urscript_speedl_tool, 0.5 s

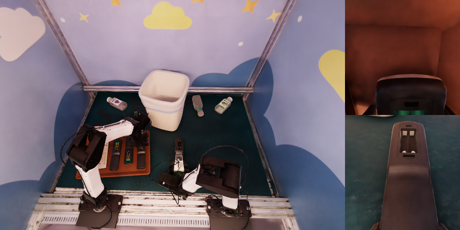R 26 883 335, 3 50 87, 100 -1 -3, 48. L -199 871 443, 0 100 9, 99 -1 10, 56. Camera 895, -1 79 61, 100 1 0

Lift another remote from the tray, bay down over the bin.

speedl(in_tool([0.000, 0.000, 0.000, 0.00, 0.00, 0.00]), a=5) # right
rq_move(138) # right
speedl(in_tool([-0.001, 0.000, 0.000, 0.00, 0.00, 0.00]), a=5) # left
rq_move(107) # left
